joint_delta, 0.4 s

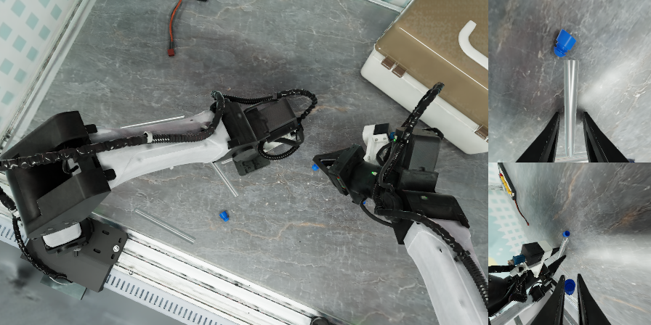R joints 18 95 55 -24 -38 45, 316 -101 91, 16 68 -72, -26 -67 -69, 14. L joints -43 115 75 -42 0 4, 295 41 14, 10 -9 -99, -71 -71 -1, 35. Camera 155 -5 751, 15 7 -99, 39 -92 0

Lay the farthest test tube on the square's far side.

R500500500500500500486 L507490486529512511501
